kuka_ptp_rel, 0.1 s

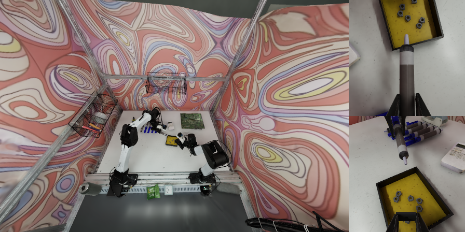R joints 19 91 21 37 -35 -15, 296 -106 64, 48 75 -45, 82 -57 -8, 24. L joints -24 134 119 -75 24 90, 386 54 87, -17 -38 -91, -91 41 1, 18. Camera -135 -55 921, 66 -3 -75, -2 -100 3

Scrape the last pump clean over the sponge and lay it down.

R: PTP_REL {A1 -3.24, A2 -1.52, A3 4.98, A4 -12.85, A5 -0.91, A6 -7.22}
R: GRIP(0.0)
L: PTP_REL {A1 0.57, A2 -1.85, A3 -3.67, A4 5.49, A5 -0.10, A6 -7.99}
L: GRIP(0.0)
